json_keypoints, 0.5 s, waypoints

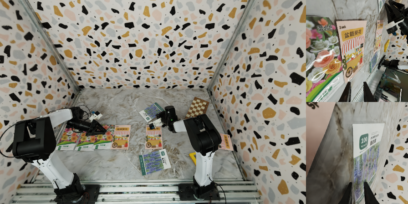R 453 -109 18, 64 48 -60, 48 36 80, 19. L 304 229 80, -1 -81 -59, 1 -59 81, 19. Camera -57 -59 797, 64 -2 -77, -1 -100 1
{"right": {"points": [376.8, -166.3, 90.1, 444.1, -115.8, 2.4, 462.9, -101.8, 33.5]}, "left": {"points": [304.9, 326.0, 150.5, 303.8, 217.5, 95.7, 303.6, 240.1, 64.5]}}

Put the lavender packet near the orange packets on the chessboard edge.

{"right": {"points": [391.5, -157.6, 83.0, 461.0, -105.2, -0.8, 474.7, -95.2, 21.5]}, "left": {"points": [304.9, 326.0, 150.5, 303.8, 217.3, 96.1, 303.6, 240.4, 64.2]}}
